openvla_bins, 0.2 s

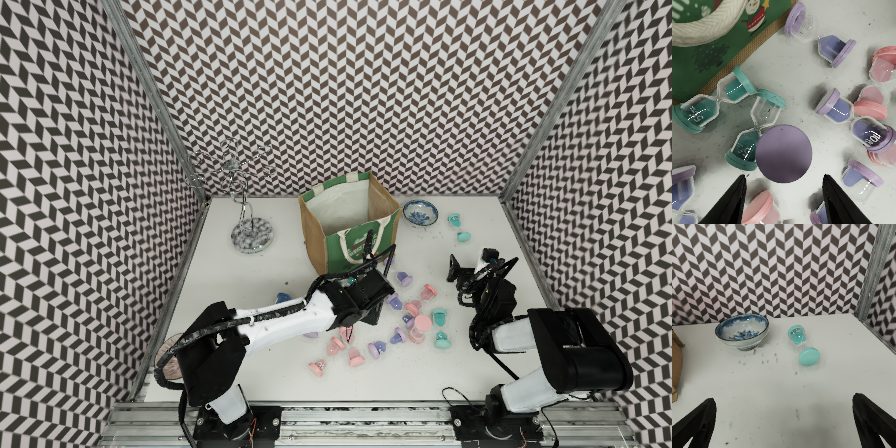R 379 100 896, 4 -67 74, 100 4 -2, 92. L 75 209 834, 25 17 95, 93 24 -28, 56. Camera 883, -1 -63 -77

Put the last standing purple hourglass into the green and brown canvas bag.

128 128 128 128 128 128 255 126 133 129 128 127 132 157
